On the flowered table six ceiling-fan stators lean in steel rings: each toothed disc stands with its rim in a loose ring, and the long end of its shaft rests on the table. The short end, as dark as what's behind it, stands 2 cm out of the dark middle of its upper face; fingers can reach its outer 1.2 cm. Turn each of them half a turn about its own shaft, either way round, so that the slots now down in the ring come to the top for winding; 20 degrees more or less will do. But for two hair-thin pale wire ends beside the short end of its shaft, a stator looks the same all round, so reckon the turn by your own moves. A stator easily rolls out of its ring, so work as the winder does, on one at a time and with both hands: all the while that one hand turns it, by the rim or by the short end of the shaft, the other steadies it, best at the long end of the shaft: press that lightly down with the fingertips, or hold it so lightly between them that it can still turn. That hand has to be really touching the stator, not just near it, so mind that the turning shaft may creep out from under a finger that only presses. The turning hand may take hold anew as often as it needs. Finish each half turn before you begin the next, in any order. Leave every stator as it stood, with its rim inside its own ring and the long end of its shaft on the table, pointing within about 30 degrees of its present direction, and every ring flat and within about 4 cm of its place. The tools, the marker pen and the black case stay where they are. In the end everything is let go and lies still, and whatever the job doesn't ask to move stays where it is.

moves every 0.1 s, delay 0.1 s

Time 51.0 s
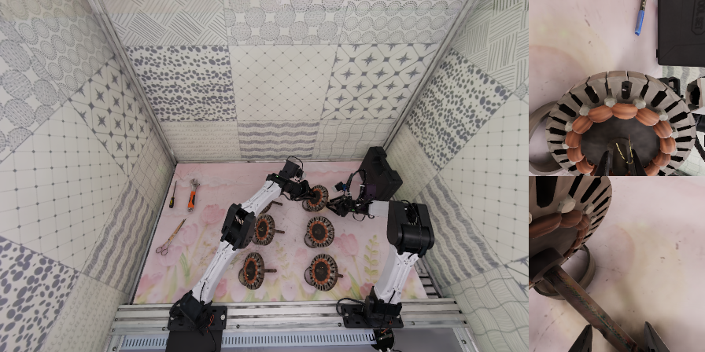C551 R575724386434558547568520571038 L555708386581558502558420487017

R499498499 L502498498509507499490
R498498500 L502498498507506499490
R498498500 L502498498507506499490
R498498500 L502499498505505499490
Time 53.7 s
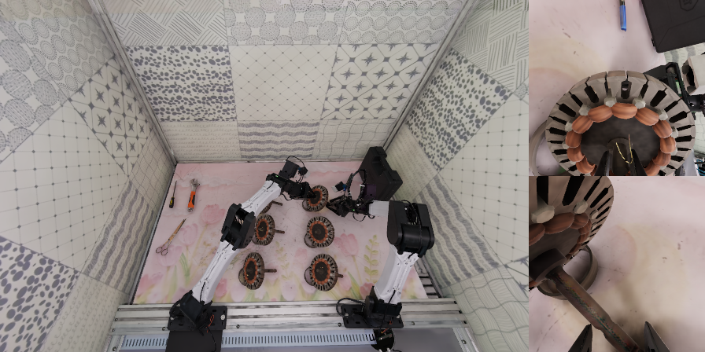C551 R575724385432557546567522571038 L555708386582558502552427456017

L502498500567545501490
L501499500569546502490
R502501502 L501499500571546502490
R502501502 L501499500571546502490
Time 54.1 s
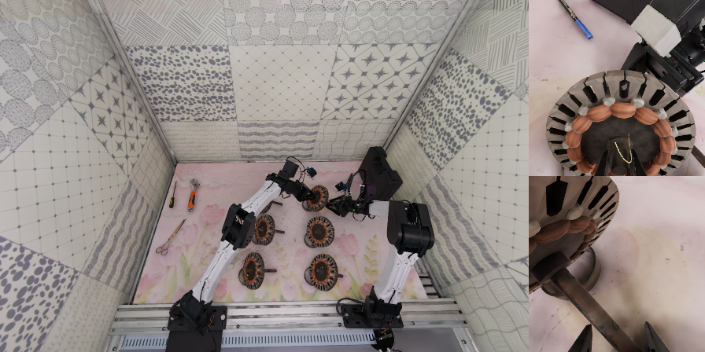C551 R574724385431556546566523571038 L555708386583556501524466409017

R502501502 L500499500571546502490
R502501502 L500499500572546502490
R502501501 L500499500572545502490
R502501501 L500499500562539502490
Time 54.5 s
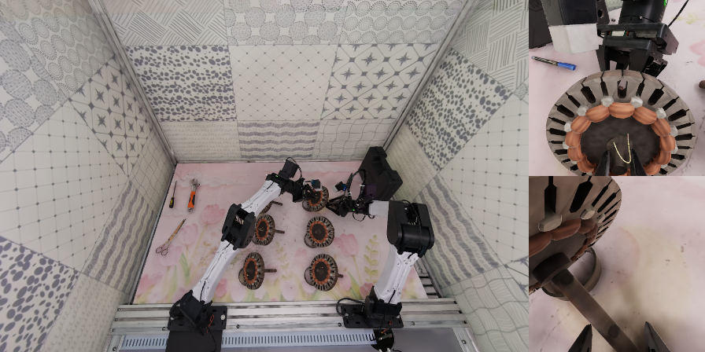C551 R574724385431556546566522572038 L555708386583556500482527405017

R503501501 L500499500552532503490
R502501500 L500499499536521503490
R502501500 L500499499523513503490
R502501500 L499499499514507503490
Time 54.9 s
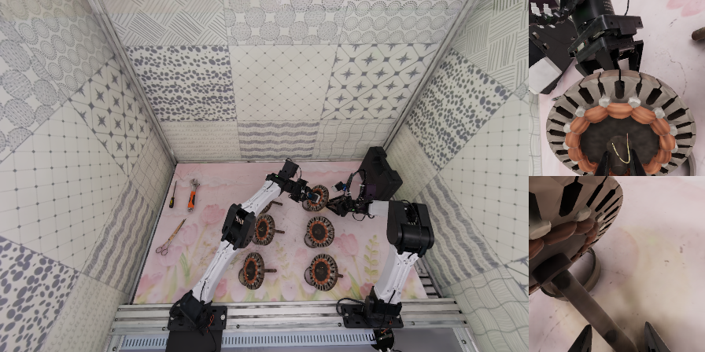C551 R574724386432557546566521572039 L556708386583555500459562434016

R502501500 L499499499510504503490
R502501500 L499499499508503503490
R502501500 L499499499507502503490
R502501500 L500499499506502503490
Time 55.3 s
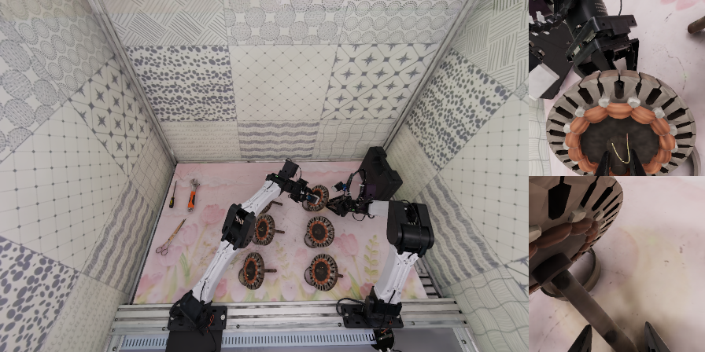C551 R574724386432557546566521572039 L556708386583555500456566439016

R502501500 L499499499504500503490
R502501500 L499499499503500503490
R502501500 L499499499502499503490
R502501500
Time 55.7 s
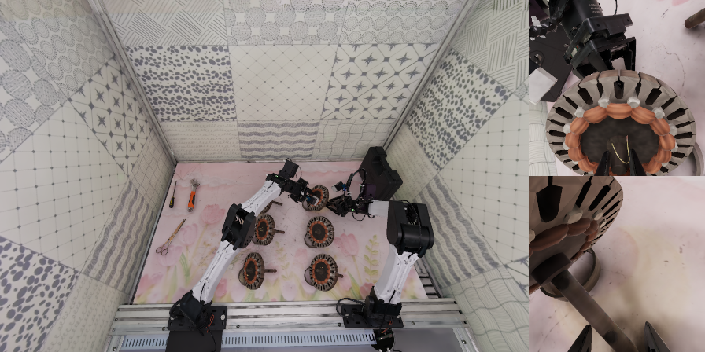C551 R574724386432557546566521572039 L556708386583556501455569443016

R502501500
R502501500
R502501500
R502501499
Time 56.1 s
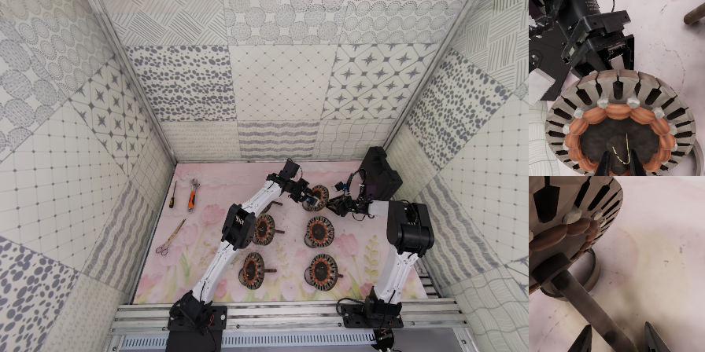C551 R574724386432557546566521572039 L556708386582557503453569445016

R502501500
R502501499
R505499498499502500516 L494496499497499499534
R507496496499502500516 L488492499496498500534
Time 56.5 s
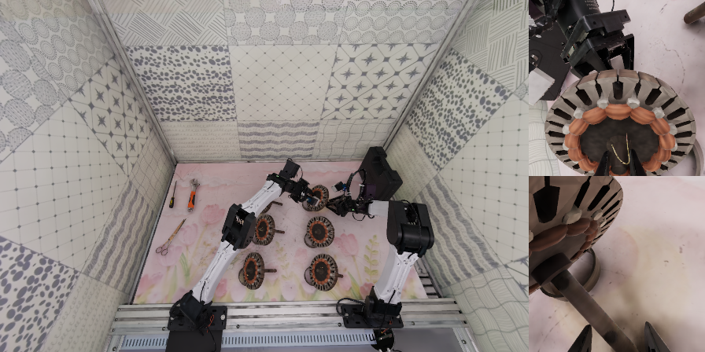C551 R574724386432557546567521571042 L555708386582558503453569444019

R511489490500500500509 L480485497484488499526
R514482484 L471475502475476497500
R518475477502497499500 L469472499463463495500
R516472471502496499500 L472473498455453494500
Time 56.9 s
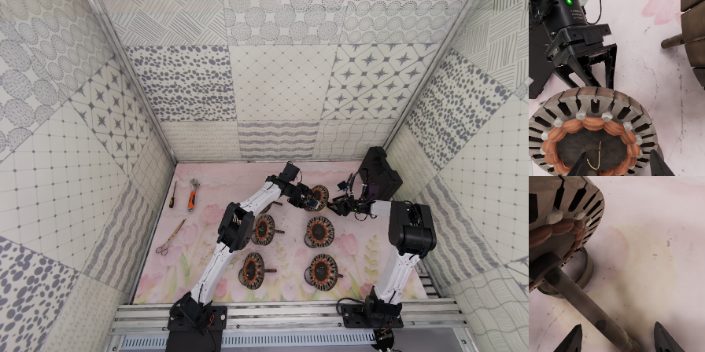C551 R578722385434558548570523567054 L552708377579561498456554429049

R509475464502494500500 L481477500451447492500
R503479459501493501500 L487481503450444491500
R498485454501487501500 L494485502449443489500
R496487453501482501500 L498486502448442488500
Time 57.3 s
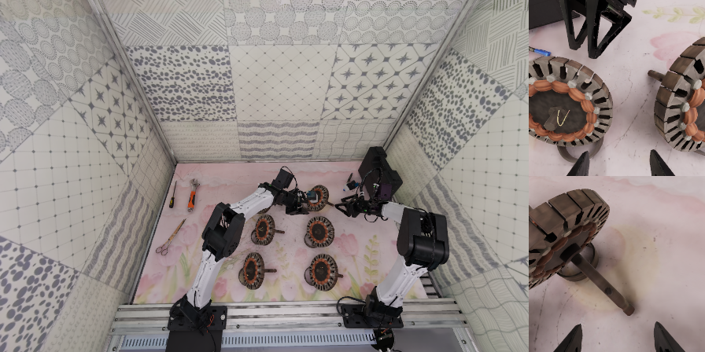C551 R584714379436558550572521567054 L545705367578563503496510401049

R493491454502477501500 L499485503448441486500
R491493454502474502500 L498483506449440485500
R489492458504472503500 L498482506449440483500
R488494460505471504500 L498482507450440481500
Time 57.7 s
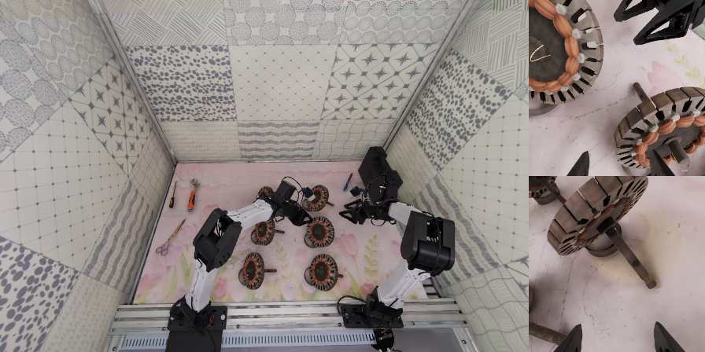C551 R585712369431560540561520577054 L545706357576564509544458420049

R486501459504471506500 L499483505450440480500
R485505458502472507500 L500484504450440478500
R483507459503473508500 L501484503450439477500
R483506462503473509500 L501485502450439475500
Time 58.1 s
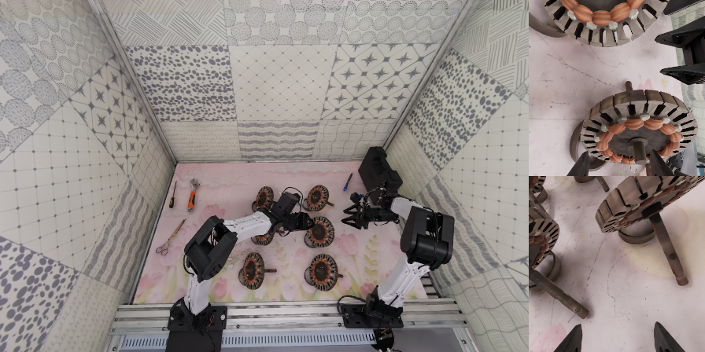C551 R584714361423560524541517589054 L545706348575564517566427482049

R480510468504475510500 L501485499452440474500
R477512473503477510500 L501486497453442473500
R477510479503484509500 L505488501465453477500
R478505484502489508500 L508489507476463481500
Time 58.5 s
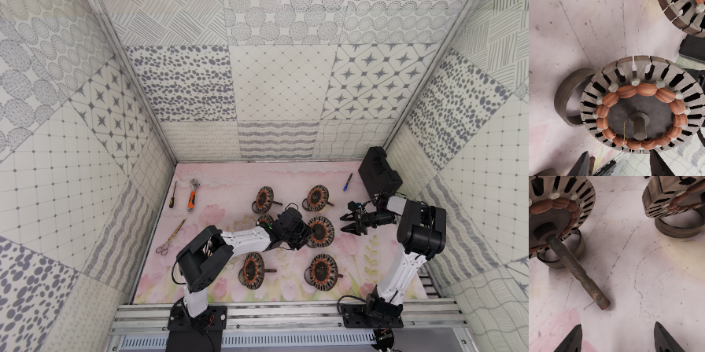C551 R582721355418557509522516596054 L545708337574563523548427549049

R483498487501493507500 L507488518488474486500
R488497488500496507500 L503487524495481489500
R490497488499497507500 L500487528500486491500
R491497488499498507500 L499488527502489493500
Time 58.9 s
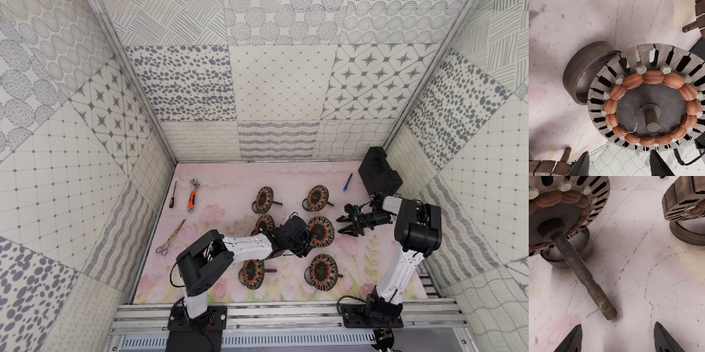C551 R579722355418556505516514598054 L547707333574562527530433568049

R490496488498498507500 L499489525503491494500
R490496488498498507500 L499490524503492494500
R492496490499498506500 L500491520503494495500
R493497491498498505500 L499494516502495496500
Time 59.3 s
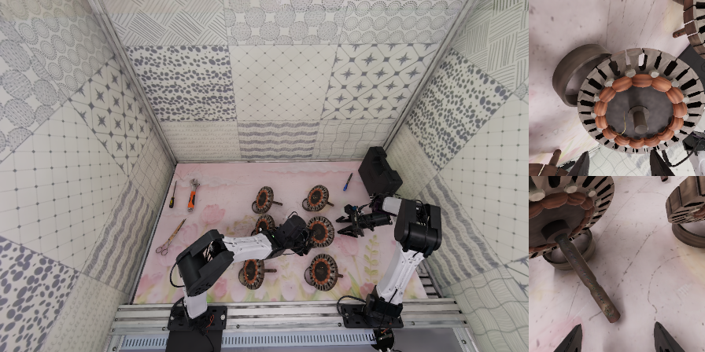C551 R578722354416554505515514598054 L548706336574559531525432569049

R495498493498498503500 L499497511501497498500
R497498495 L498501508
R499499498 L498503505
L498504504
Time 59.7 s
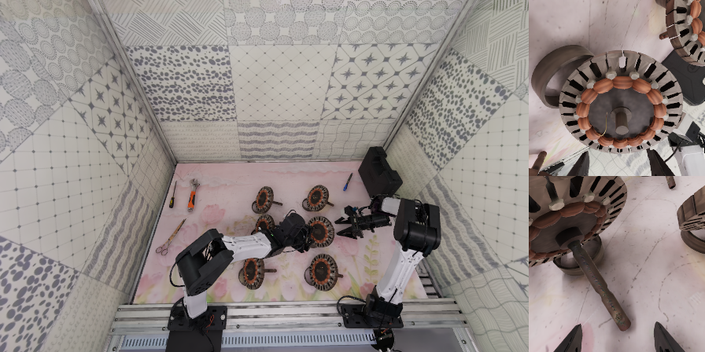C551 R577721352414551503513515598054 L548703338576556534520430569049

L498505503
L498505502
L498504502
L498504501
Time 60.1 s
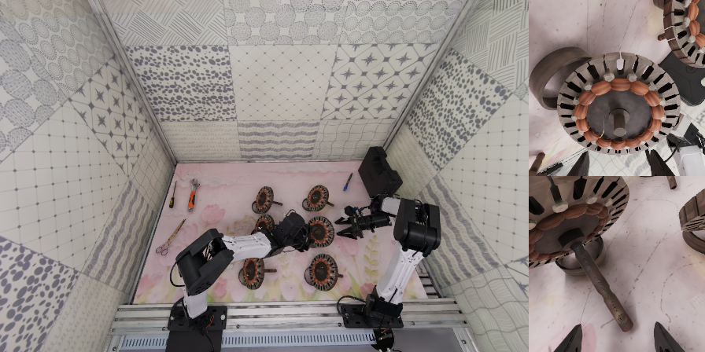C551 R577721351414551503513516598054 L548704339576555535520430569049

L499504500
L499503500
L499502499
hold
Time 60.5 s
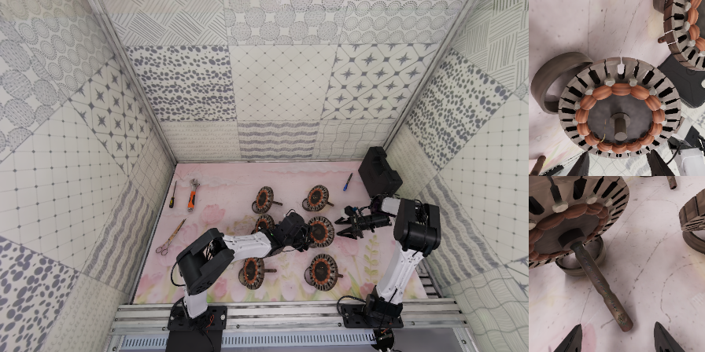C551 R577721351414551503513516598054 L548704339575556535520430569049

hold
hold
R495503500500500500495 L504503502
R490506500500501500495 L508506505
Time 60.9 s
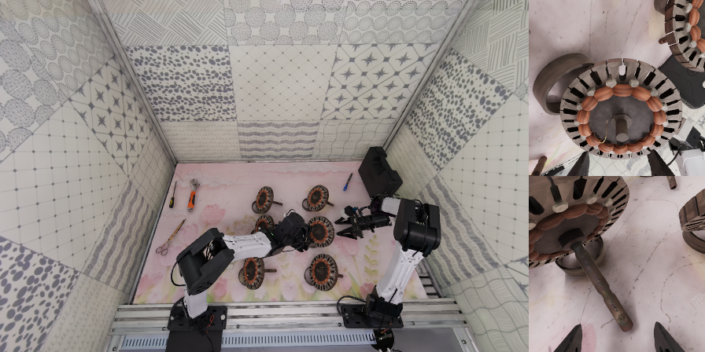C551 R577721351414551503513516598053 L547705339575557535521431569049

R485509500499501500495 L512508508
R484510500500501500495 L516507506500501499500
R488506503501502500495 L517503502500502497500
R492504504502503501495 L515498500500502496500
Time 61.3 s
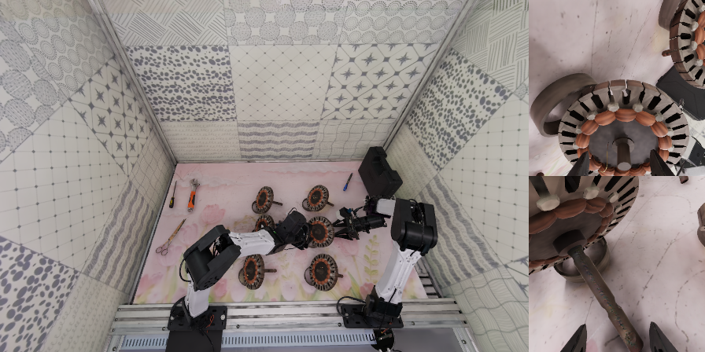C551 R572724350414552500511519598046 L548709343572559536521432570049

R496501504502503501495 L513496497500502496500
R498498504503502501495 L512494497500502496500
R498497504503502501495 L512493496500502496500
R498496503503501501495 L511493495500502496500
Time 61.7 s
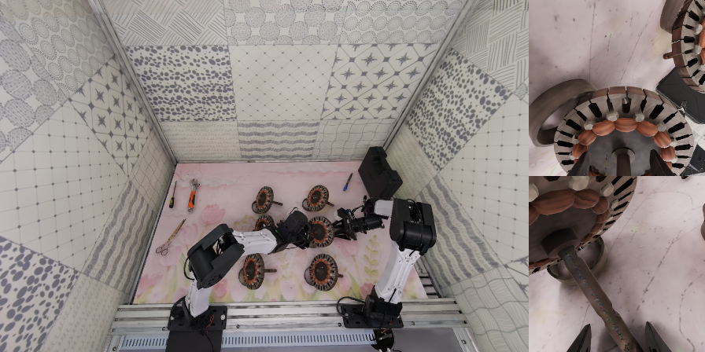C551 R571725350415552501513519597039 L549710344571560537521432570049

R498496503503501501495 L510494494500503496500
R498496502503501501495 L509495493500503496500
R499496502502501501495 L509495493500503496500
R499496501502501501495 L509495494500503496500
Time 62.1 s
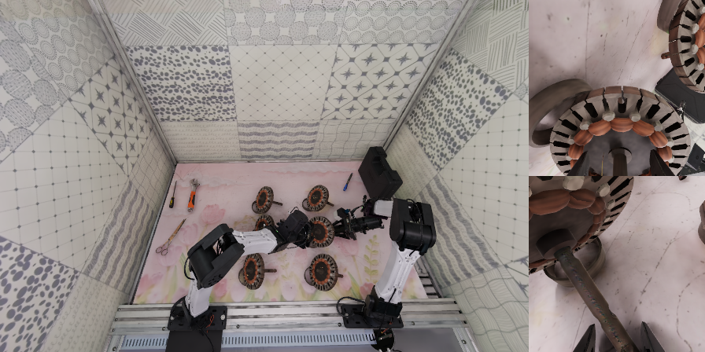C551 R571726351414552502513518597032 L550710345571559537521432570049

R499495500501500501495 L507496496500502496500
R499495499 L506497496499502497500
R499495499 L505498496
R499495499 L503499496
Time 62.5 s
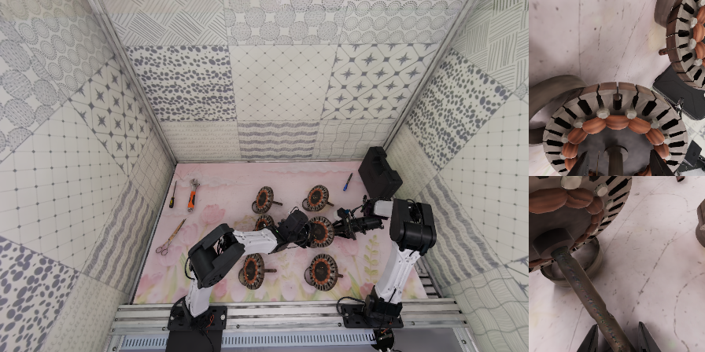C551 R571726351414552503514517598029 L551709345573557537519431570049

R499496499 L502499498
R499496499
R499496499
R499496499
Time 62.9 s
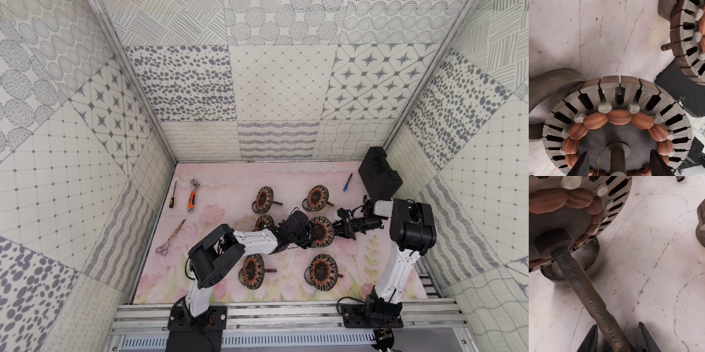C551 R571726351414552503514517598029 L552709344574557535520431570049

R499496499
R499496499
R499497499
R499497500
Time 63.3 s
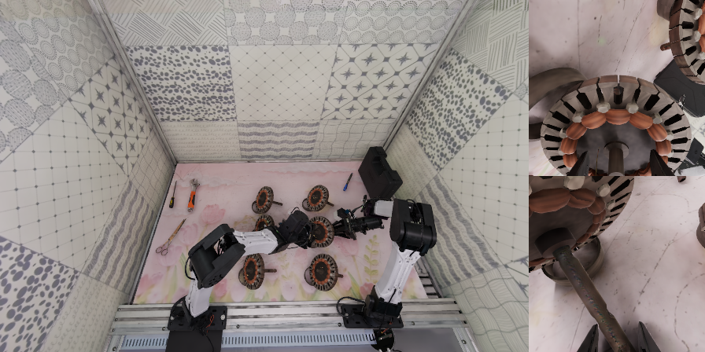C551 R571725351415552503513516598028 L552708344574557535520431570049

R499497500
R499498501
R499498501 L499501499500499501460
R499498501 L500501498500499501460
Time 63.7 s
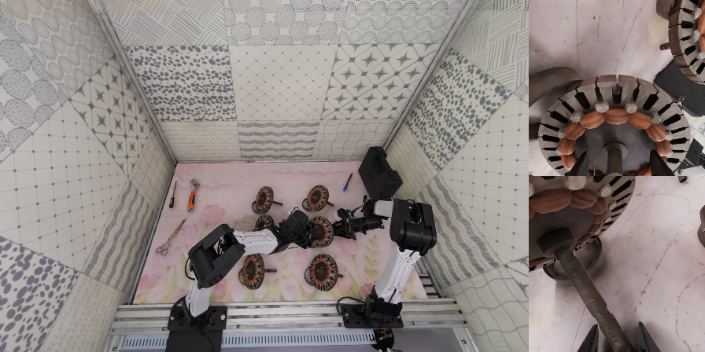C551 R571725351415552502513516598028 L552708344574557535520431570039

R499498501 L500500499501499500471
R499498501 L501498500501499500484
R499498501 L502497500512507505484
R499498501 L502496501523515509484
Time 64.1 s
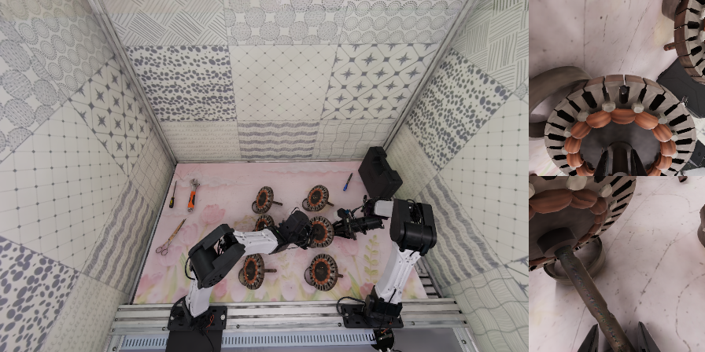C551 R571725351415552502513516598028 L552709343574558534520432570018

R499498501 L502496501540528518490
R499498501 L502496500554538524490
R499498501 L502496500562545528490
R500499501 L502496499566548530490
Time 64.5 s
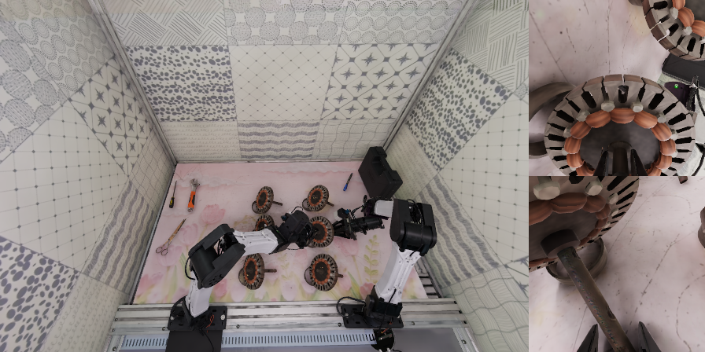C551 R571725351414552502512517598029 L552709344574558535544420541018

L502497499568550531490
R500502502 L502498498569551532490
R501504502 L502498498570552533490
R502505502 L502499497571553533490
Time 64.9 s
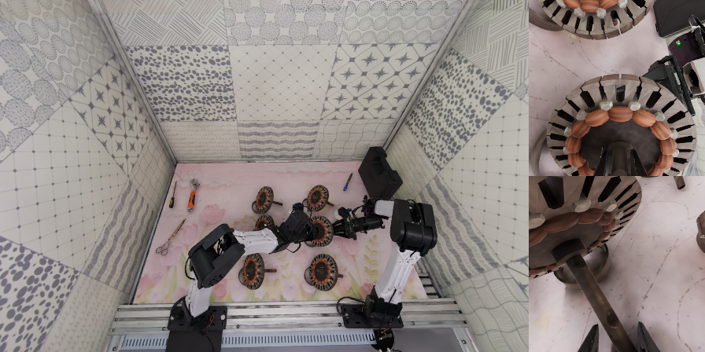C551 R570723351413549502514520597028 L552708344573558536568432471018

R502507502503499497500 L502499497572554534490
R503508502504498496500 L502499496573555535490
R504509502504498495500 L502500496574555535490
R504511502504498494500 L501500496575556536490
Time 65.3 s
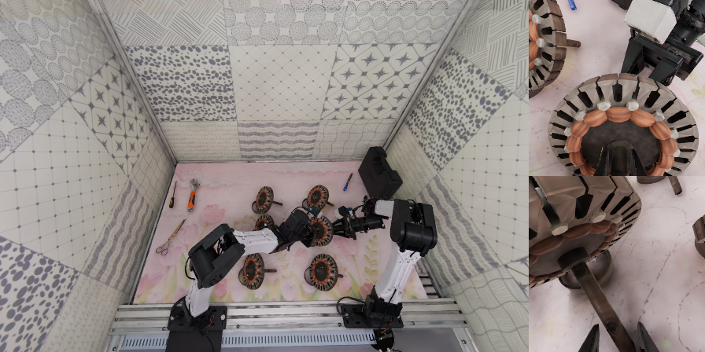C551 R570722351412547503515522597027 L552708344573557537554484417017

R504511502504498494500 L501500496575556536490
R504511502504498495500 L501500496576557536490
R504510501503498495500 L501500496567550532490
R504509501503499496500 L501500496558544528490
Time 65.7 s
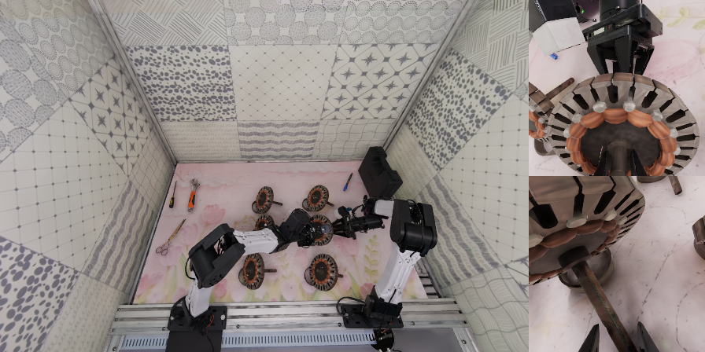C551 R570722351412548503514520597027 L552708344573557537509547412017

R503508500502499497500 L501500495540531520490
R503506499 L501500495524520512490
R502505499 L502499495514512507490
R502504498 L502499494509509504490
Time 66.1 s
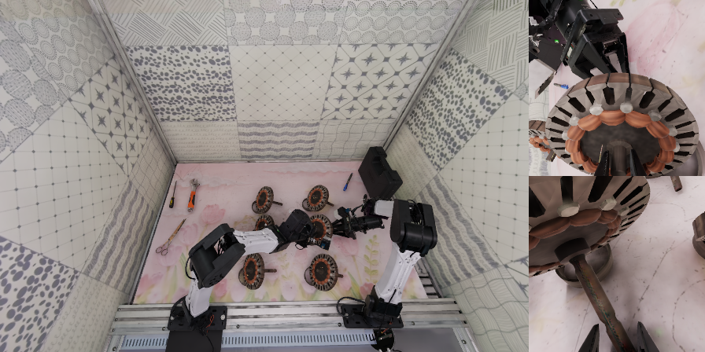C551 R570724352413550504514517598027 L552708345573557538476573436017

R502503498 L502499494506507503490
R501503498 L502499494505506502490
R501502498 L502499494503505501490
R500501498 L502499494501503500490
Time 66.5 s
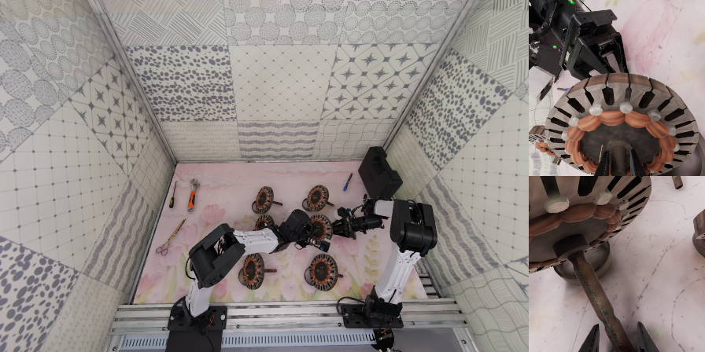C551 R570724352414551504513516598027 L552708345573557538472575441017

R500501498 L502499495
R499500498 L502499495
R499500497 L502499495
R499500498 L501500495
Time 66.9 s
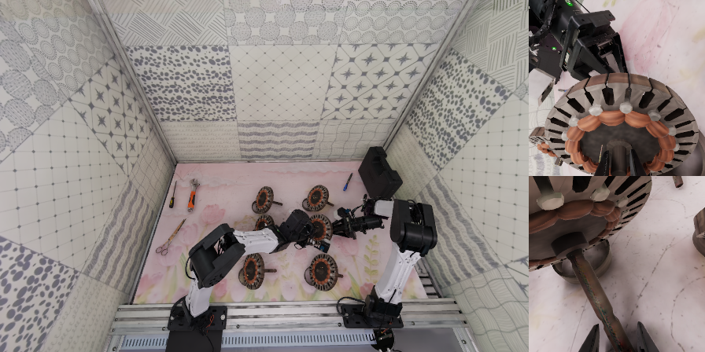C551 R571724352414551504513515598027 L552708345573557538470576442017

R499500498 L501499495
R499500498 L501499495
R499500498 L501499495
R499500498 L501500495
R499500498 L501499496
R499500498 L501499496
R499500498 L501499496
R499500498 L501499496
R499500498 L501499496
L501499496
L501499497
L501500497
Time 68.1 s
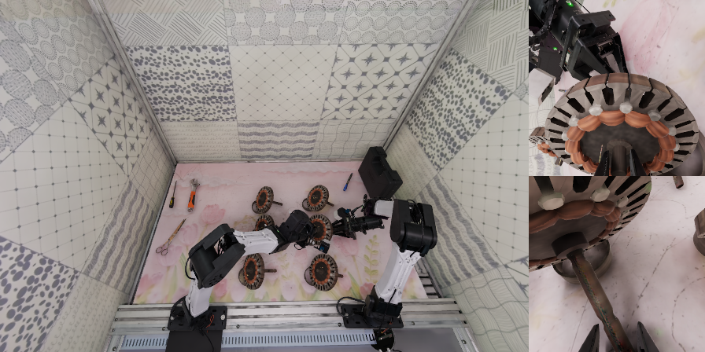C551 R570724352414551504513515598027 L552708344573557538471576442017

L501500497
R504498499498500500527 L496496495498501500533
R508495498498500500527 L492492493497500499533
R517486498499501499515 L484486492485492494526
R526477501503501498500 L473479507475478490500
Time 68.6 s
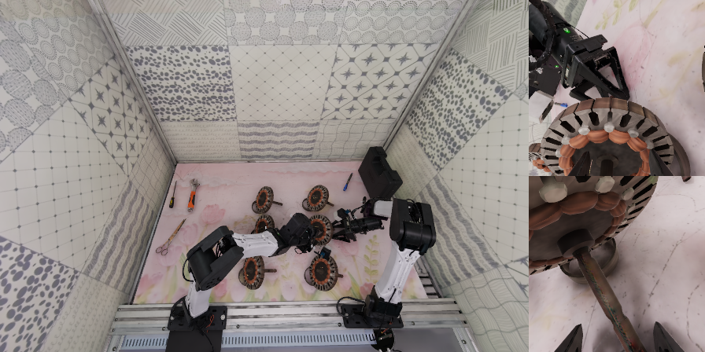C551 R571725349413550500513523596053 L553707336577557529467574441048

R528471495503501497500 L469478511461467487500
R524468486502500496500 L469479512452461485500
R515467475501500496500 L471486510444457486500
R510467468501500495500 L474492507440456487500
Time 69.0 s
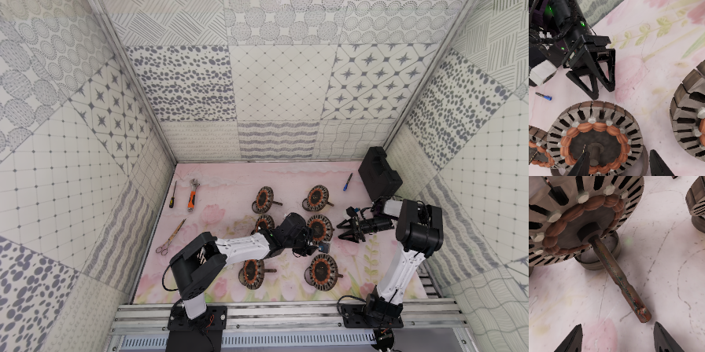C551 R578720346413550501518529594053 L549698329581555521488550414048

R505473462499501495500 L477497505438455488500
R503480460498501495500 L479499504438454489500
R502485461497501495500 L482500504437454491500
R501488461497502495500 L485500503437454492500
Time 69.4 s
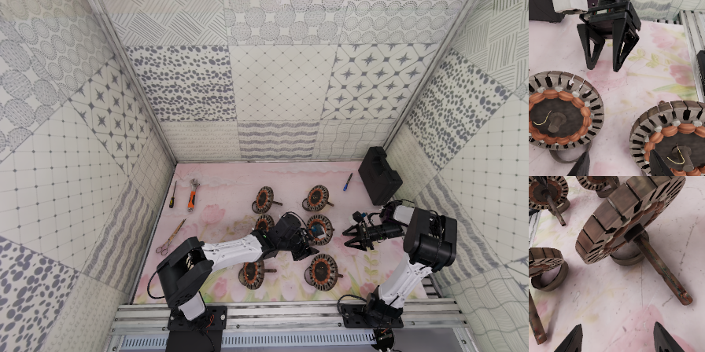C551 R579713334414551501522535591053 L545696322582556513522490403048

R500491461497503494500 L487500501438454493500
R499493460496503494500 L488503500438454494500
R499496461496503494500 L489504500438454496500
R498499461496503494500 L490505501438454497500
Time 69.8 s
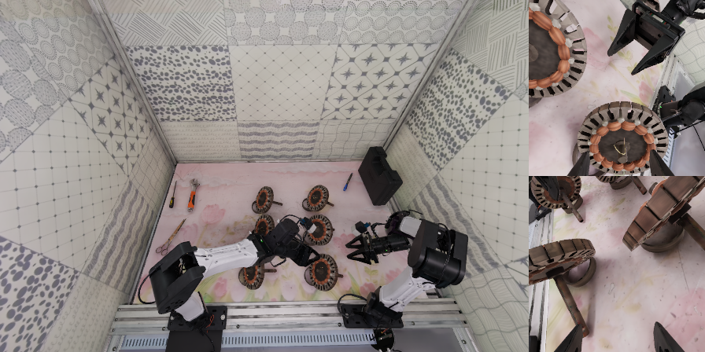C551 R578711321415553500527542587053 L543695314582557504547435440048

R496504462497502495500 L492506501438454499500
R494507462497502494500 L493508500438454500500
R491515470498501495500 L496512499440455502500
R489521478500500494500 L498515499442456502500
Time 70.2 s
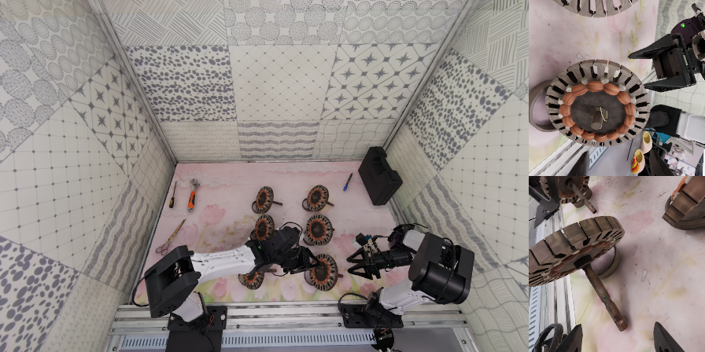C551 R576712307416554499531550581053 L542697304582557495557418507048

R492523491503500494500 L503518508457463502500
R496522501507500493500 L507520517471469502500
R501516508509499493500 L508513527485476501500
R503510511510499494500 L505512531494481501500
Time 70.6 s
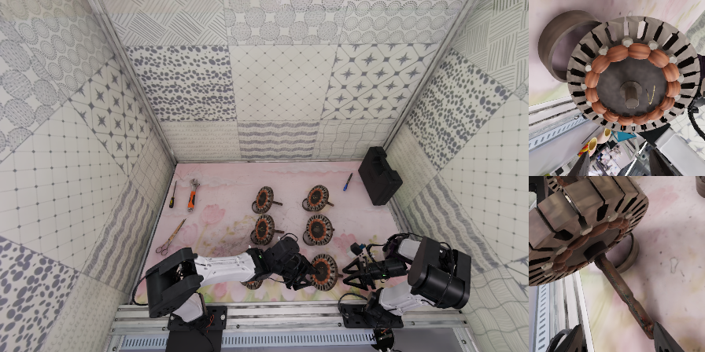C551 R571717301416554496532555577053 L542701296582556488553435555048

R505506511509500495500 L502510531500484502500
R504504510509500495500 L501509531502486502500
R504503509508499496500 L500509531503487503500
R503502509508499496500 L499510531504488503500
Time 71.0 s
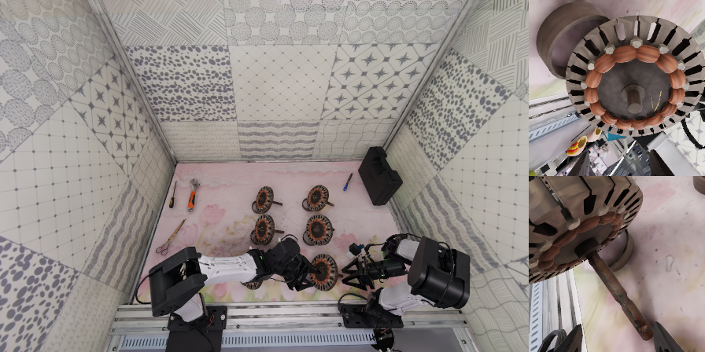C551 R572718302417556497533553578053 L543702297583555488549438561048

R503501507507499497500 L499509528504489503500
R502500506506500498500 L499505524505490502500
R501500504503500499500 L500501518504493501500
R501500502 L501499511503496501500
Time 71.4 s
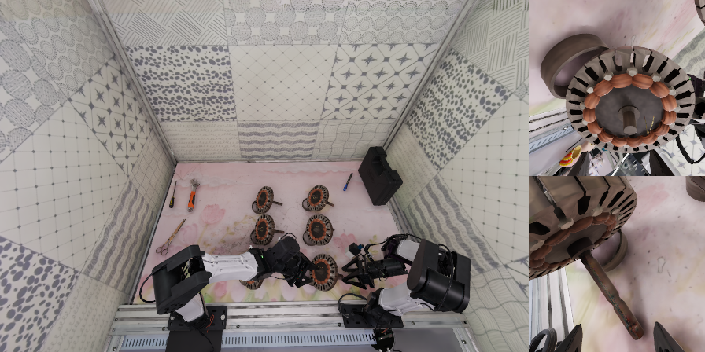C551 R572719303419558500534548581053 L543704301582557495547438564048

L501499507502498500500
L501498503
L502497501
L502497500
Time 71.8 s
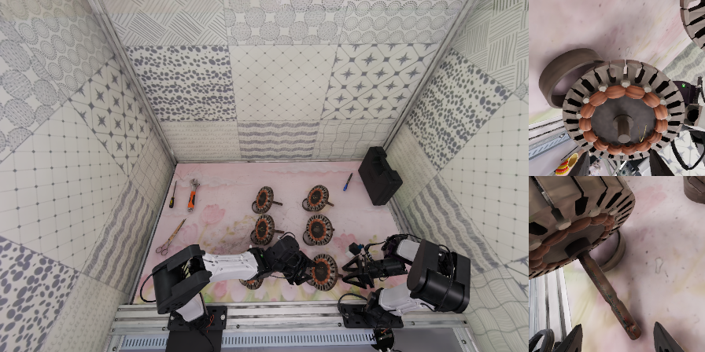C551 R572719303419558500534547581053 L542705304582558499545438564048

L502497500
L501498499
hold
hold
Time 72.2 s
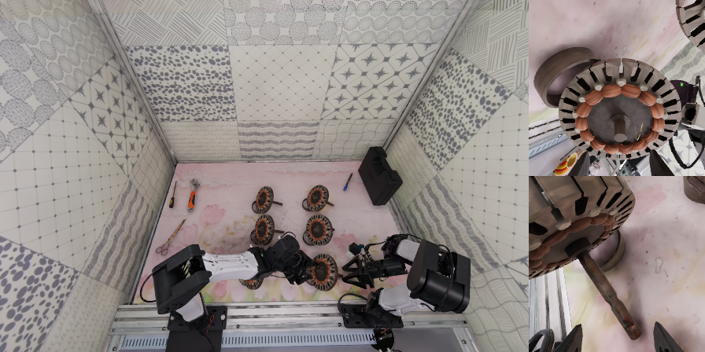C551 R572719303419558500534547581053 L543704304582557499545437564048

hold
R495503500500500500495 L504503500
R490507501500500500495 L509506501
R486510501500500500495 L513509501
R485512500500501500495 L514510501500500500500
R489511501500502500495 L512507501
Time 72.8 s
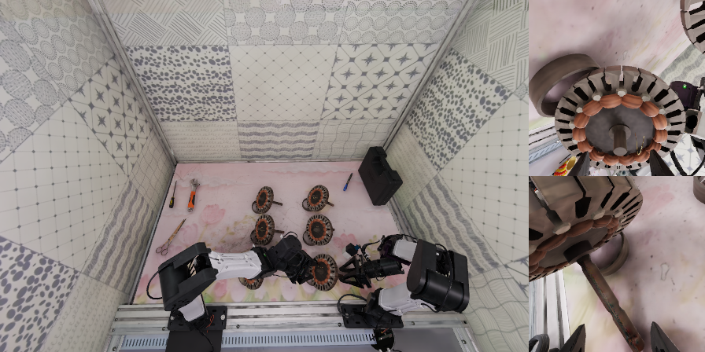C551 R569720303419558498532547582047 L545707305582558499545438564048

R492509503500503500495 L510504500
R496506503500503500495 L507501499
R497504502500503500495 L505500498
R498502500499502500495 L503501497
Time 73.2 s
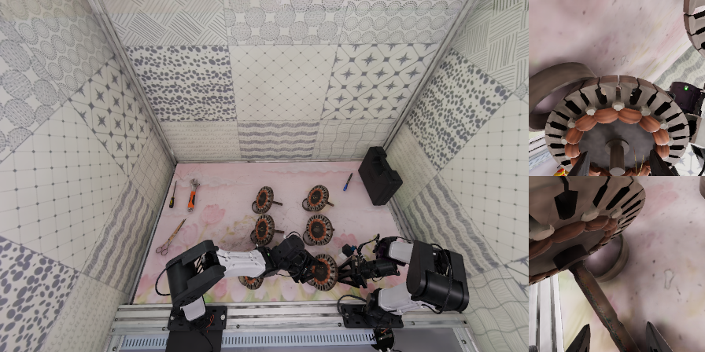C551 R567722304419558499532546583040 L547708306582557499545437564048

R498502499499502500495 L502501496
R498502499499501500495 L502502496
R498502499499501500495 L502502496
R498501499500501500495 L501502497
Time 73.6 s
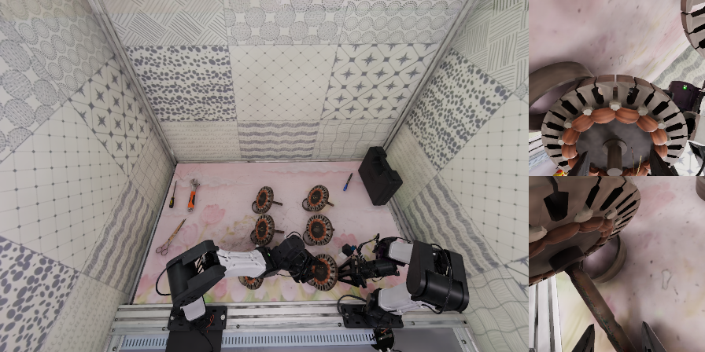C551 R567723304419558500533547582033 L548708306582557499544437564048

R499501499500501500495 L500501498
R500500500500501500495
R500500500
hold
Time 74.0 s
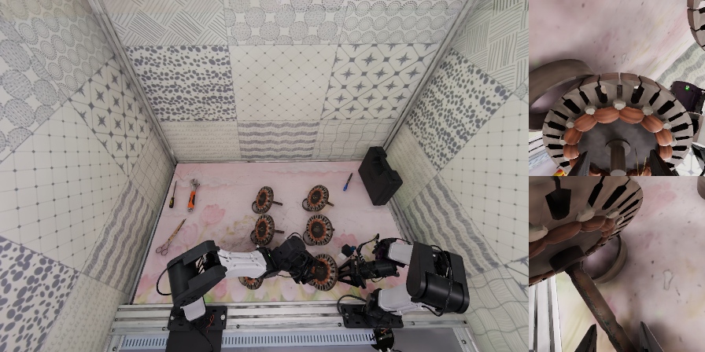C551 R567723304419558500534546582031 L548709305582557499545437564048

R500501500499500500508
L500500499500500500460
L500500499500500500460
L500500499500500500471
